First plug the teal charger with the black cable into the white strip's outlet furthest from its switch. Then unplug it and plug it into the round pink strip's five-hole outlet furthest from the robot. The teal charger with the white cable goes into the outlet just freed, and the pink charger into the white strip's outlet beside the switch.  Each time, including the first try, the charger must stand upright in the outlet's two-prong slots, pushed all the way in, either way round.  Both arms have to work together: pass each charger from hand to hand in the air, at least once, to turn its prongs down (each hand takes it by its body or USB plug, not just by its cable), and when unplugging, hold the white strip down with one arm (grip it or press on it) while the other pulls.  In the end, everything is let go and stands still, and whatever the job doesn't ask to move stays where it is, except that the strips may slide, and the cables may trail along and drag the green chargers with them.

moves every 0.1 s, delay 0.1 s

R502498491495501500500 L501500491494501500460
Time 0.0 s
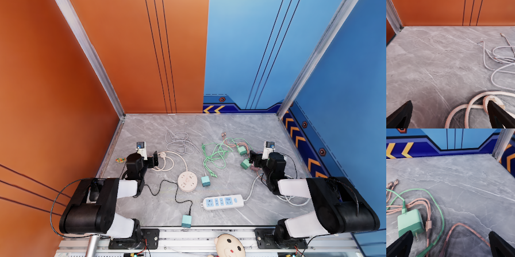C550 R592679363509540591600500490095 L437679361493540591600502507094

R504496483490502500500 L502500482488501499460
R498481471490505500500 L512483474485506497475
R491468464491508500500 L522467471485512494495
R475475456492510500467 L536467472483519490500
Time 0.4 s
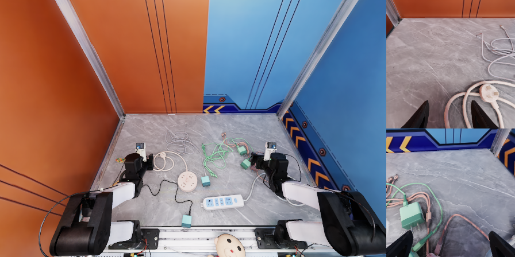C550 R591674356510546588599499489095 L439674356496548587600501504051

R463489450491511500467 L547478472479525488500
R458507444488511500483 L553495468474528487500
R461512442487513500500 L556501465472529487500
R462506444490514501500 L555496464474530487500
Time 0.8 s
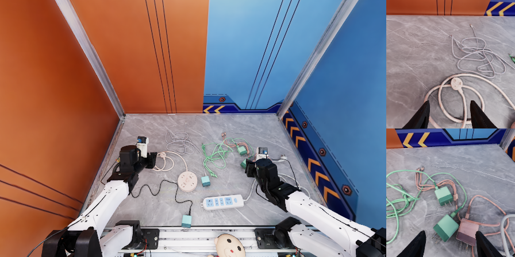C550 R571672340507554584600498493062 L452665350521561576598487483051

R461499447493514502500 L554490465475530487500
R460501448492513501500 L553490465476530487500
R460503448492513500500 L553490464475530487500
R460503448492512500500 L553489462476530486500
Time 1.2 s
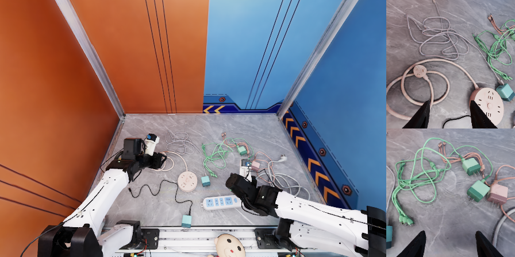C550 R549674323505565576600500494062 L467662344547571552588469463051

R459502449492511499500 L552486463476530486500
R459502450493510499500 L551485462476530486500
R457503449492509498500 L550483462476530485500
R457505447491507497500 L549482461475529485500
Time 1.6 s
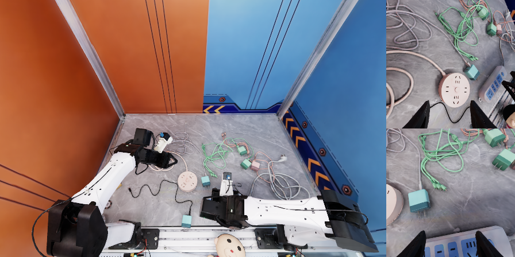C550 R531675308505571570600501492062 L480660338563573524573453451051

R456506446490506496500 L548481460475529484500
R457506447490505495500 L548480460475528484500
R457506447490505494500 L547478460474528484500
R462506452491504494500 L542479464476525485500
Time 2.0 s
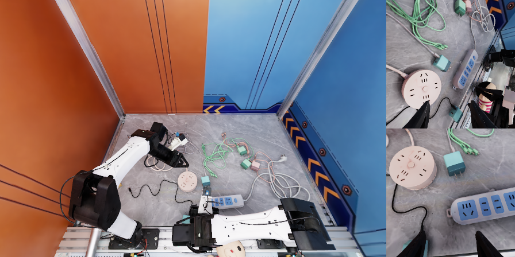C550 R507678288503580560599503490062 L497657330574566485550432446051

R467505457492503494500 L537479468478522486500
R479504468495502493500 L528481473481517489500
R487502476497502493500 L523482478484513491500
R497501485499501493500 L516484483488508493500
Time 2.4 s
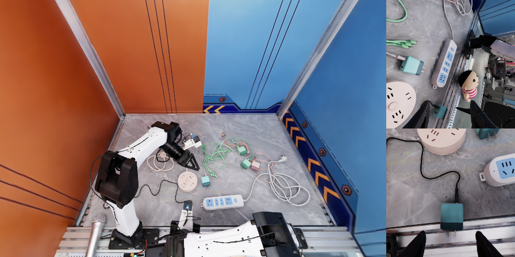C550 R492680276501584554599505490062 L507656326574557463534422448051

R503501491500501493500 L511487487490505494500
R509500496501501492500 L506488489492503495500
R511500499502501493500 L504488492493502496500
R512500500502501493500 L504489492493501496500
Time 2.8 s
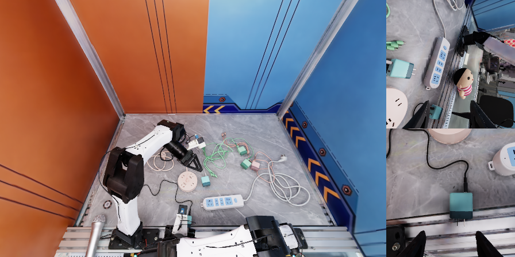C550 R489681273501586551599505489062 L510655325573553457529419450051

R513500500503500493500 L504489492494501496500
R513500500503500493500 L504490492493500496500
R513500500503500493500 L503490492493500497500
R511500501503500493500 L503491493494500497500
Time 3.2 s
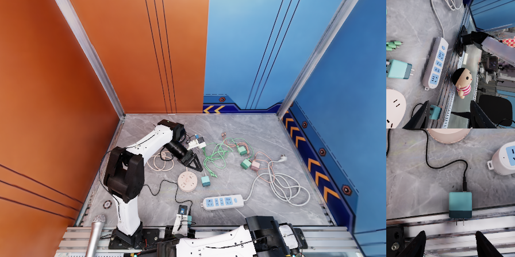C550 R490681272503586551599503489062 L510654324574551456528417451051

R508500502502500495500 L502494495496500498500
R505498503502500497500 L501496497
R503497503 L500498498
R501497502
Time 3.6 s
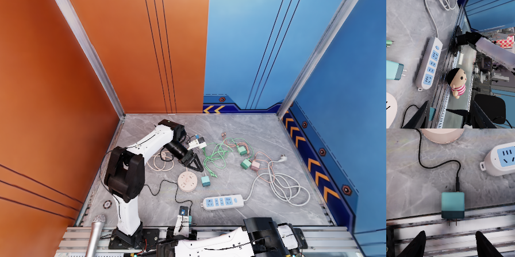C550 R492681272507585552599499489062 L511652323575548454526415454051

R499497502
R498498502
R498498501
R498499501
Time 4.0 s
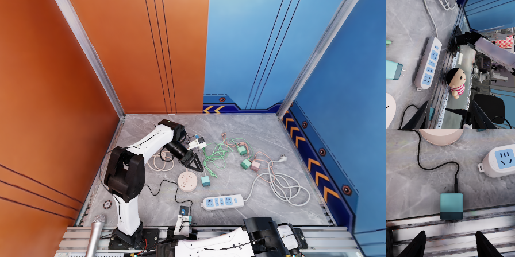C550 R492681273507584553599498489062 L511652323575548454526415455051

R498499500
hold
R500510505
R502519510
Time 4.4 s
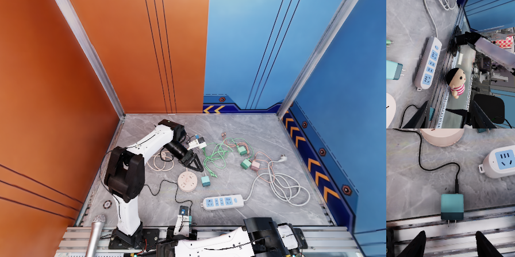C550 R492681273507584553599499489062 L511652323575548454526415455051

R503521511
R503521512
R500517513499500501500
R500518512
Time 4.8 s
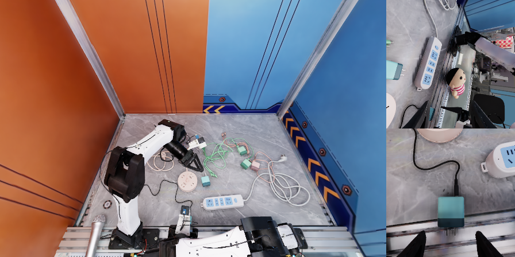C550 R493687275507584553599499488062 L511652323575548454526415454051

R501516511
R501513508
R502513508
R503513508
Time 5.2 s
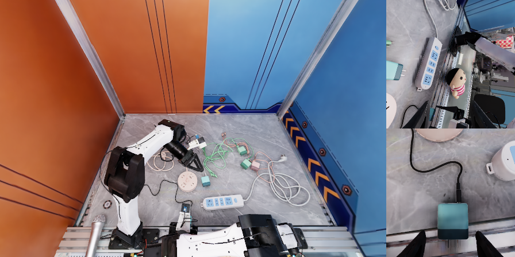C550 R492689277506585553599500488062 L511652323575548454526415454051

R503513509
R503513509
R503513508
R504511506
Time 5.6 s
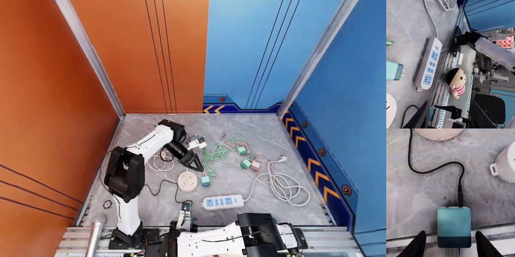C550 R492691279506585553599501488062 L511652323575548454526415454051

R504509505
R504508505
R504508505
R505508505
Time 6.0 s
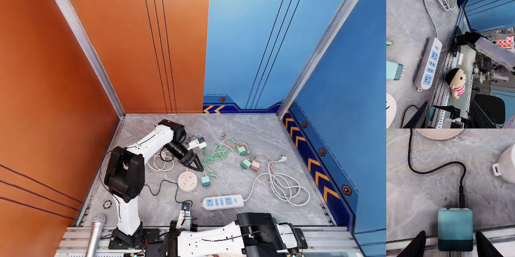C550 R492692279505585553599501489062 L511652323575548454526415454051

R504507504
R503505502
R501503500
hold
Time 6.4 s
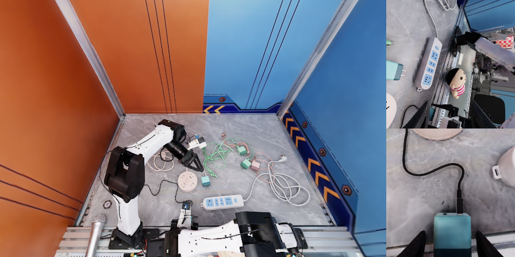C550 R493694280506585553599499489062 L511652323575548454526415454051

hold
hold
hold
R500500500500501500460
R500500499500501500460
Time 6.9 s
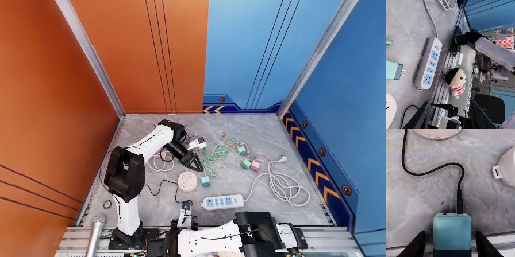C550 R493694280507585553599499489053 L511652323575548454526415454051

R500500500500501500460
R500499499500500500462
R500499499500500500462
R500499499500500500462
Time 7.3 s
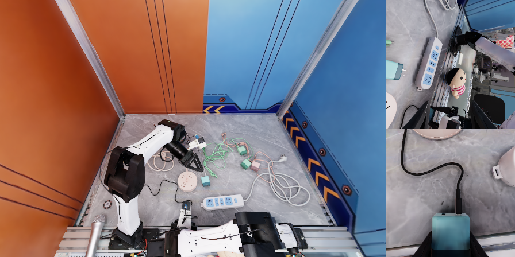C550 R493694280507585553599499489039 L511652323575548454526415454051

R502487500 L502500497500502500500
R505475500500500498490 L504500494500503501500
R510455509506496499490 L507500490500505501500
R512436517512491502490 L509500487500506500500
R521431528521484508490 L509499488500505500500
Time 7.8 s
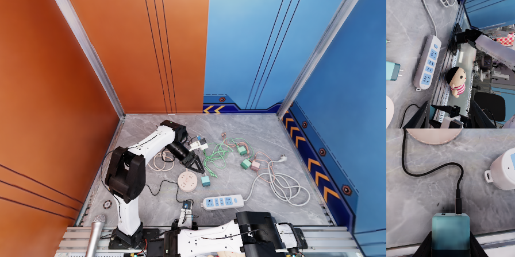C550 R495691281509583555599495490039 L512652321573548452525415453051

R530432537527479512490 L508499490500504500500
R541441541530477512490 L505499494
R539447542531476511490 L503499497500502500500
R534453538529478511490
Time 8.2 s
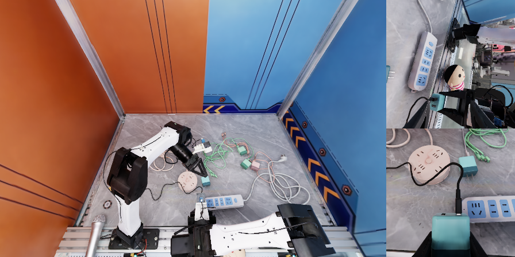C550 R513675292492567573599499512039 L515652317571548448523415452051

R531456536526481510490
R521462528521486510490
R514468522517489510490
R506475515512493509490
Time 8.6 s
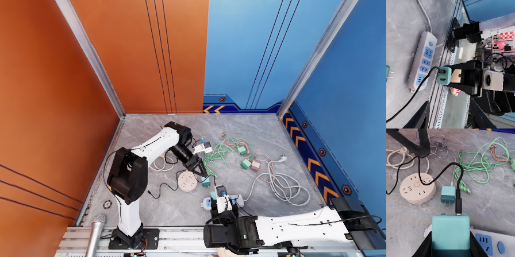C550 R526669300478553582596498527039 L515652317570548448523415452051

R504481510508496508490
R498483506506498508490
R495485504504499508490
R494486503503500508490
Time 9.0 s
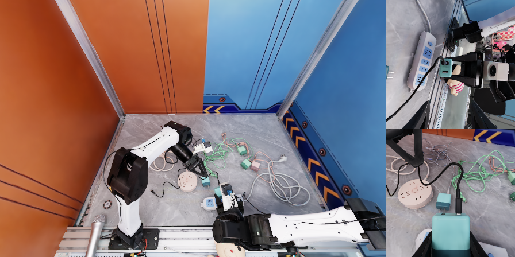C550 R529667303473548583595497532039 L515652317570549448523415452051

R494486503503500508490
R495486503502501508490
R495487503502501509490
R496488502502501508490
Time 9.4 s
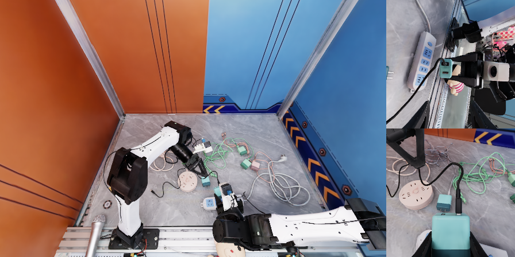C550 R529666303473547584595498532039 L515652317570549448523415452051

R496491501501500506490
R498496501
hold
hold
